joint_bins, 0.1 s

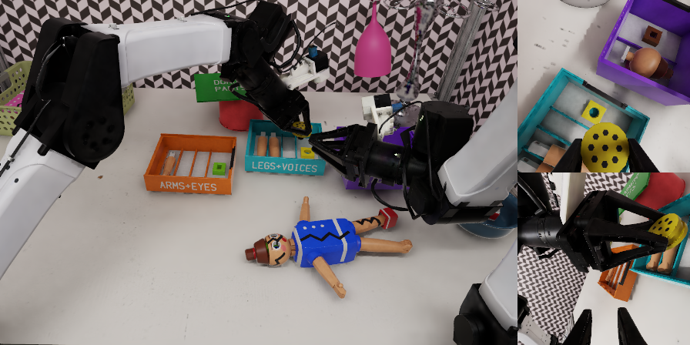R joints 3 95 21 65 -54 54, 331 -153 125, 54 83 -11, 34 -34 -88, 24. L joints -40 145 136 -47 21 17, 436 -137 94, 17 -61 -77, -91 -40 12, 37. Camera -157 -24 480, 76 -5 -65, -4 -100 3

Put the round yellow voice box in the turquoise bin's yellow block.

128 128 128 128 128 128 67 128 131 128 130 128 128 0
